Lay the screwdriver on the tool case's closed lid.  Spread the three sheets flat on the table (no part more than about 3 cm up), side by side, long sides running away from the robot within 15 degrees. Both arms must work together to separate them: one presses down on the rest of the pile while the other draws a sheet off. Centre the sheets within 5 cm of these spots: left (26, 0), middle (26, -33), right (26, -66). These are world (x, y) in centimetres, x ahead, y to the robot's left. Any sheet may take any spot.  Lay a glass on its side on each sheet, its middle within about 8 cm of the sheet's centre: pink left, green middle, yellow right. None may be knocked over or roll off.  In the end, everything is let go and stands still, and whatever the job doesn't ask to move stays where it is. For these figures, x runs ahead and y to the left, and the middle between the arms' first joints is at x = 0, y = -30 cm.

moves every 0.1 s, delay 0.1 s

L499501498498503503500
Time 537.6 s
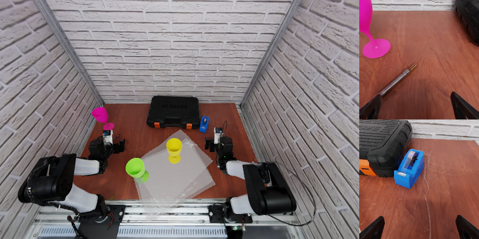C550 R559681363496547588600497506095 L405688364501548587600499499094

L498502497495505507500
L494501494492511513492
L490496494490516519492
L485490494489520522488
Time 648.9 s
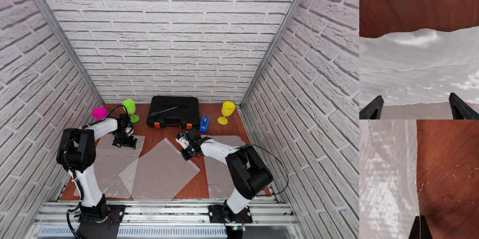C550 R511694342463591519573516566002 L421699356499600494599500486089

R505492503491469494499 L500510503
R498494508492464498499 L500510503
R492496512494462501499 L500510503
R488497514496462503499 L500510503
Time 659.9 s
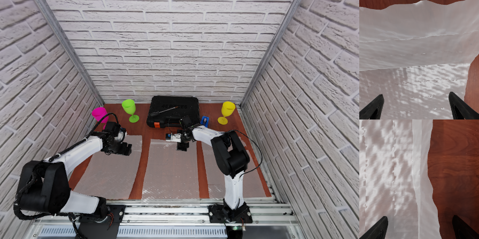C550 R501697362456589513503487599088 L420686344503597524599501487089

R499513476477499500500
R497509486488499500500
R498507488493499500500
R498506491495500499500
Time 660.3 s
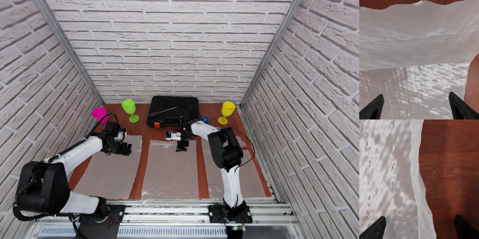C550 R501698360454589501503501600090 L420687344503597524599501487089

R498506492496500499500
R498506492497500499500
R498506492497500499500
R498506492497500499500
R498506493497500499500
R498505493497499499500
R498505493497499499500
R498505493497499499500
R498505493497500499500
R498505493497500498500
R498505493497500498500
R497503501503500499500 L500495501502501500500
R496501509509500500500 L500490501504502500500
R497499511513500500500 L499485501505514502500
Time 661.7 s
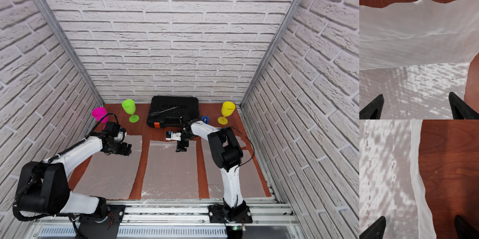C550 R501698360454589500503501600090 L420686344503597525599501487089

R498497513517501500500 L497482501505526505500
R500500509512500499500 L493487502502542510500
R503503507506499496500 L491492505500553514500
R505505508502499495500 L489493509499558515500
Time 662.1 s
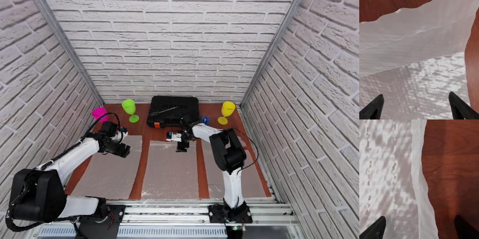C550 R501698360451587506503495600091 L418682343503596527590508457089

R506506510499499494500 L488494512498560516500
R506506515500499495500 L487498512496559516500
R507505521502499495500 L487499512496558516500
R506504525505500497500 L487498512496557516500
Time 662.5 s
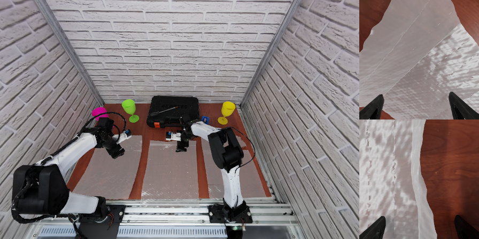C550 R500698360453589500502501600091 L415680346503597524558518421089

R504503529507501498500 L486498512496556516500
R503502531510502499500 L485498513496552515500
R503501532511503499500 L484499512496548515500
R503501530511503499500 L487500511498533510500
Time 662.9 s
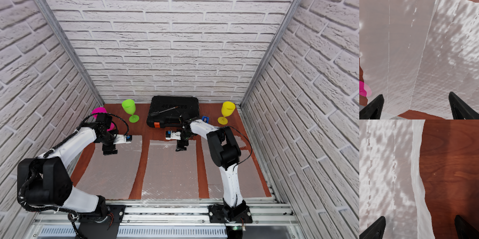C550 R500698361454589497500503600091 L411679350501598521509521403089

R503501530511503499500 L491500510499520506500
R503501529511503499500 L494501508499507502500
R504501529511503499500 L496501508500498500500
R504501529511503499500 L497502507499496499500
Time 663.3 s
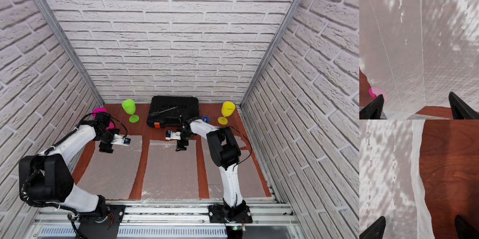C550 R500698361454589497499503600091 L409678352499598521488521403089

R504501529511503499500 L497502506499497499500
R504501529511503499500 L497502506
R504501529511504499500 L497502505
R504501529511504499500 L497502505
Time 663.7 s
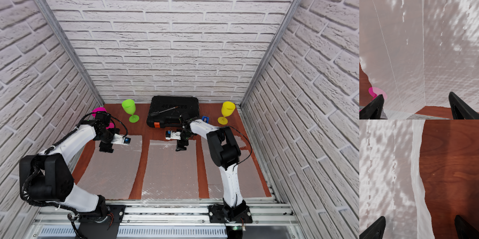C550 R500698361454589497499503600091 L409678352499598521489521403089

R504501529511504499500 L497502505
R504501529511503499500 L498502503
R504501529511504499500 L499501501
R504501529511504499500
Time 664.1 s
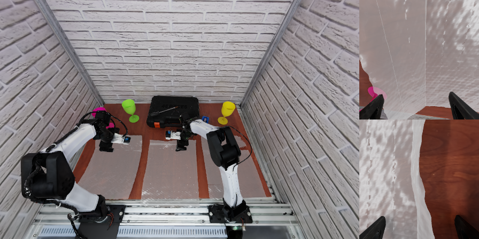C550 R500698361454589497499503600091 L409678353499598520490520403089

R504501529511504499500
R504501529511503499500
R504501529511504499500
R504501529511504499500
R500500500500500500500 L500500500
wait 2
R502500504
R502500504
R503497501500501499489 L501498512510501499500
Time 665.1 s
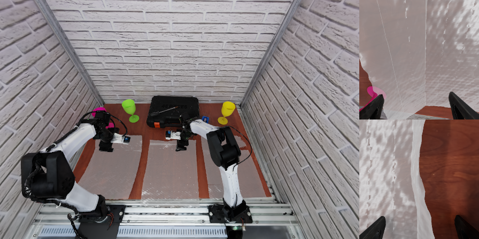C550 R500698361454589497499503600091 L408678353499598520491520402089

R505493497498501499489 L501496524520502499500
R512490479482503495475 L501494529530503498500
R518487460466505491481 L500488531537503498500
R513487471468506493478 L499482530539503498500
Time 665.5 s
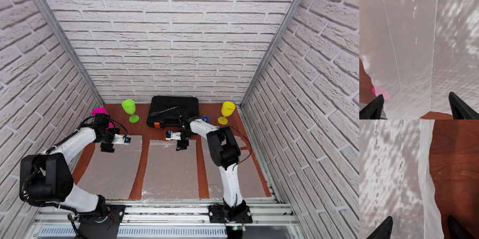C550 R501697357457589487499514599063 L408682356502594535492535407089

R507488487476506497488 L499480530539503499500
R499492512494505501460 L500497517525502499500
R491494532509503505460 L500513503510501499500
R491493531513502505465 L499521497499501500500
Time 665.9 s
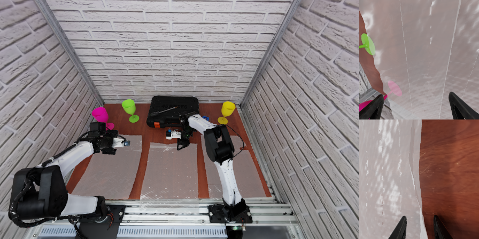C550 R503697354459587472502531595025 L408683358504584554492554416089

R491490529513502505485 L499527492492500500500
R492489527512502505500 L500527494492501500500
R493489527512502505500 L500522495494501500500
R492488532515502505500 L499514498497501501500
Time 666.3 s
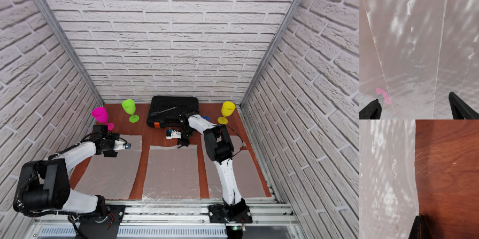C550 R502698355458587473503531595002 L408692356505589546493547412089

R490487537519502505500 L499510499498501501500
R492486537518501504499 L499506500
R496486537517500503499 L499502501
R500485537513500502499 L499506495494500501500
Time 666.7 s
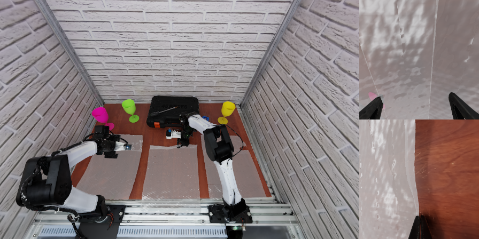C550 R502698356459587475503529596002 L408694356505590544493544411089

R503485533508499502499 L499510489487500502500
R502486532506500503499 L499512488481500502500
R500487530507501504499 L499513486478500503500
R496486527509501504499 L497512486477500504500
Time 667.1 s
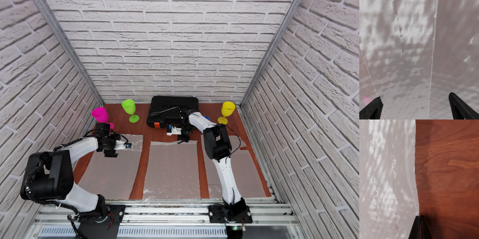C550 R503698364459588478503525597002 L408695356506594533493533406089

R493486527511501505499 L498511486477500504500
R493486524511501505499 L498511485477500504500
R494486522510501505499 L499510485477500504500
R494486521510501505499 L499508485477501504500
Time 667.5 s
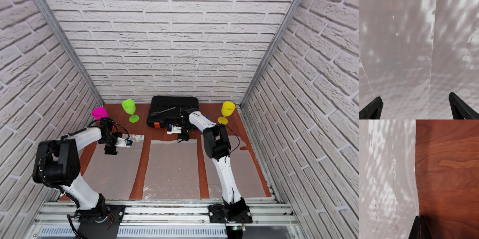C550 R503698366459589479503524597002 L408697357504599514493515401089

R494486520509501505499 L499508485476501504500
R494486520509501505499 L499506486479501504500
R495486520509501505499 L500505488482501503500
R495487518509500504499 L500504493491501503500
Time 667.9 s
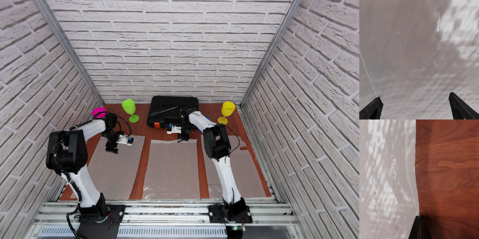C550 R503698367458589482504522598002 L407699358502600498492498400089

R496488514507500503499 L501504500497501502500
R497490507504500502499 L501505500
R498491502 L501505500
R499493498 L501505500
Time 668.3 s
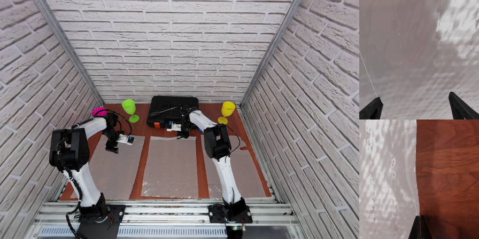C550 R502697372455589488504516599002 L407698358502600496492496400089

R500494498 L501504499
R500494498 L500499499501501502500
R500494498 L501494498502501502500
R500494498 L501477499508501501500
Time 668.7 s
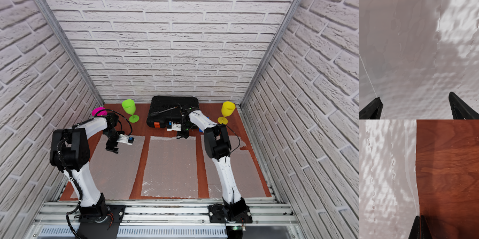C550 R502696372456589487504516599002 L407698358500600496492496400089

R500494498 L501460500513501501500
R499495499 L500440500519500501500
R499497499 L500425502523500501500
L500435500520500501500
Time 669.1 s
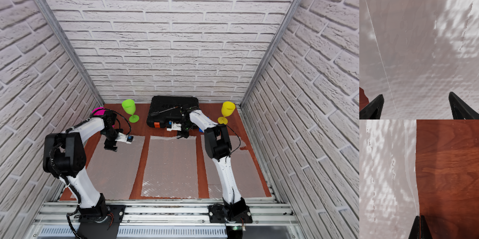C550 R502695371455589488504515599002 L407685359499599511492511401089

L500453496514500501500
L500477493506500500500
L500491492
L500494492
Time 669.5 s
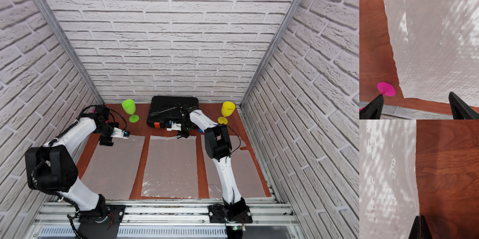C550 R502695371455589488504515599002 L407675360499597522491522403089

L500494493
L500494494
L500494494
L500493495
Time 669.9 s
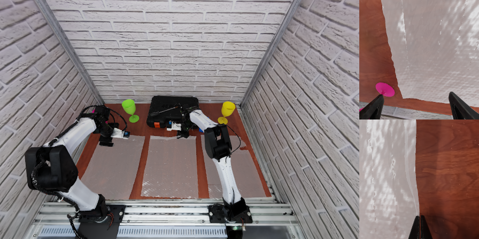C550 R502695371455589488504515599002 L407675359499598521491521403089

L500493497
L500496499
hold
hold
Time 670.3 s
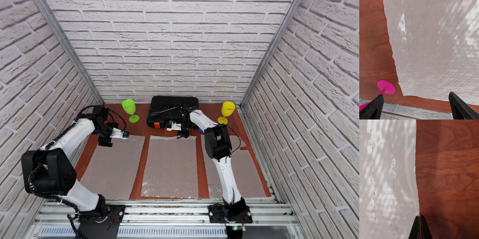C550 R502695371455589488504515599002 L407673359499597523491523403089

hold
hold
hold
R500501500499500500537
R500501500500500500537
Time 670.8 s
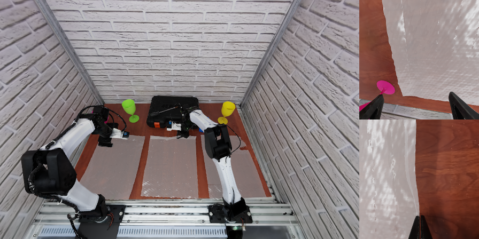C550 R502695371455589488504515599007 L408673358499597523491523403089

R506491488493500498524
R511481476485499495500
R502467506506500499495
R491460540528501504495
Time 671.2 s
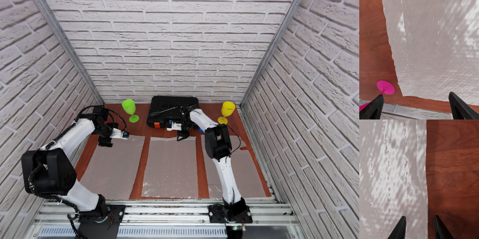C550 R502691369456589484504519598036 L408673358499597523491523403089

R486466549541502507500
R483464554548503509500
R486469539545503508500
R488473528541504506500
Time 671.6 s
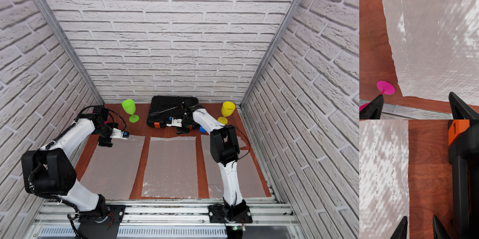C550 R500681378450585515504485599033 L408673358499597523491523403089

R493479516536504505500
R496479511533505504500
R498477510533505504495
R498475509533505504495
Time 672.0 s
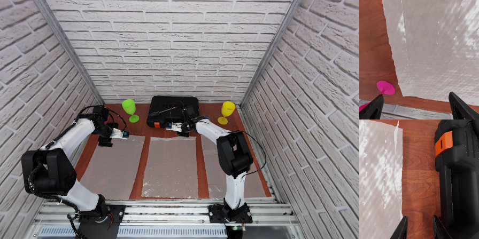C550 R500680374449577537505460592031 L408673358499597523491523403089

R500486504526504502500
R502497499519504500500
R506523490502503495500
R511546479488501490500
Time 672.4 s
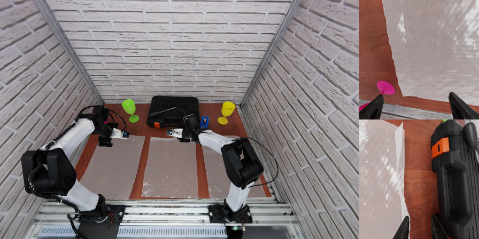C550 R501681369449572547506449586029 L408673358499597523491523403089

R509545485486501491500
R507547490487501491500
R504539496491501493500
R501528501495501495500
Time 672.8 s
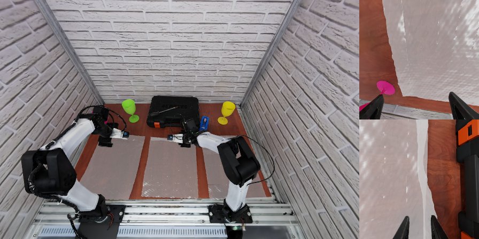C550 R503693364455581536503461592028 L408673358499597523491523403089

R500518505498501497500
R499514507
R498510508
R498508508
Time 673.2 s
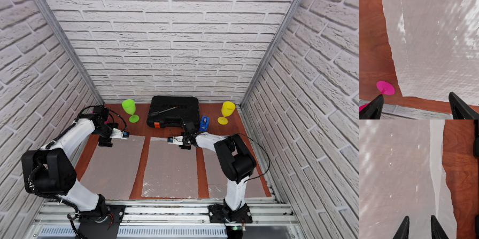C550 R504696363456583534502463593028 L408674359499597523491523403089

R497505512503501499500
R496503515505501500500
R498505513503501499500
R500507510501501498500
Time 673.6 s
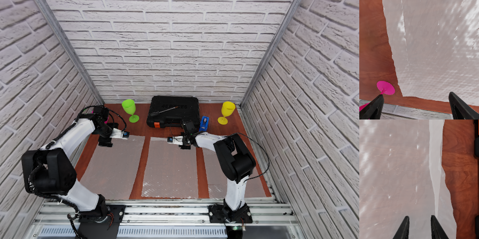C550 R504696363455583534502463593028 L408674359499597523491523403089

R502508506497500497509
R503510503494500497509
R503511501489500497511
R504513499483500497507
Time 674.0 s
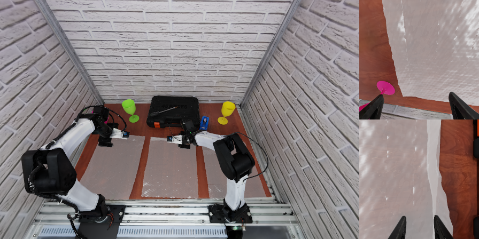C550 R503696364456584531502466594039 L408674359499597523491523403089

R504513500480501498509
R504514499478501498506
R504515496476500498508
R504515495475500498505
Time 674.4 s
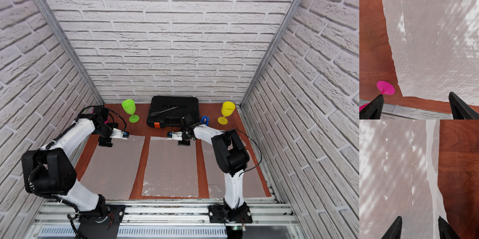C550 R503696367456588517502482598050 L408674359499597523491523403089

R505515493474500498508
R505515490473500498506
R504515492480500498505
R503514495487500499500
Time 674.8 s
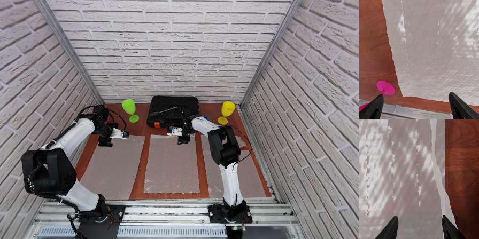C550 R503697368455589502503500600058 L408674359499597523491523403089

R502512498494500499500
R500510505499499500500
R500510507
R500511506
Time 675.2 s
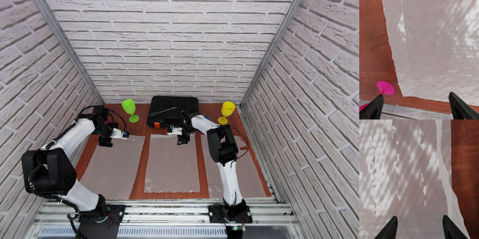C550 R503697368455589497503505600060 L408674359499597523491523403089

R501512505
R501512504
R501512504
R501512504
R501510504
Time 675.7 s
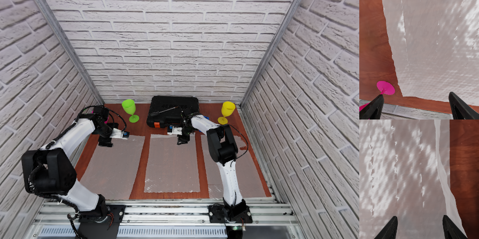C550 R503698368454589497503505600060 L408674359499597523491523403089

R501509502
R502509501
R503509499
R502508499
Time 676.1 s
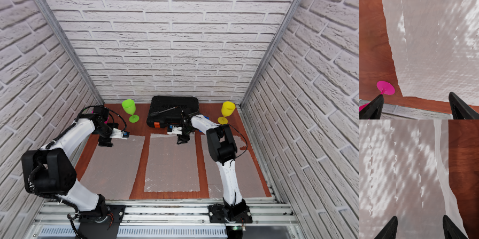C550 R502698369454588497502505600060 L408674359499597523491523403089

R502508499
R502508499
R503508499
R502507499
R502507499
R502507499
R502507499
R502507499
R502507499
R502501498500501498500
R502495498501501499500
R502480497504501500500
R502465496507501501500
R504461495507501499500
R504457495507501498500
R508461492502503487516
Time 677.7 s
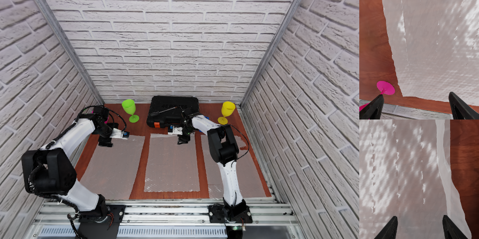C550 R504695369455589500503502600060 L408674359499597523491523403089

R512468486497504477516
R503472493499503477521
R494482499501502481513
R485499511504501494507 L507501493499497499500
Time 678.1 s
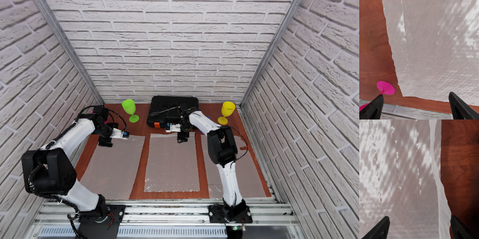C550 R503688371471596503503498600087 L408674359499597523491523403089

R478507522508499505500 L515503485498495498500
R482507517508500508500 L535506467495490496500
R485503511507500508500 L551504454493487495500
R489496495504501506500 L562499445494486494500
